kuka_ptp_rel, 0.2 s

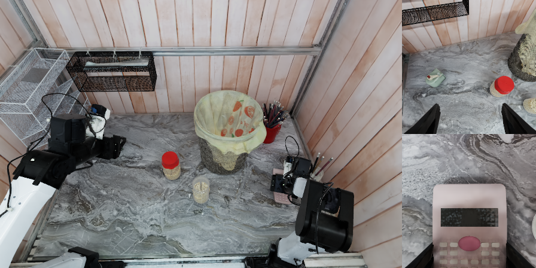R joints -22 90 35 -7 -3 -8, 305 -413 16, 47 -10 -88, -21 -98 -1, 79. L joints -16 66 77 -47 -1 0, 326 218 334, 78 -21 -59, -26 -97 -1, 75. Camera -121 -57 885, 64 -1 -77, -3 -100 -1

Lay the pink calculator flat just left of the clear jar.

R: PTP_REL {A1 0.10, A2 -0.02, A3 -0.24, A4 0.09, A5 -0.02, A6 0.13}
R: GRIP(70.8)
L: GRIP(74.6)
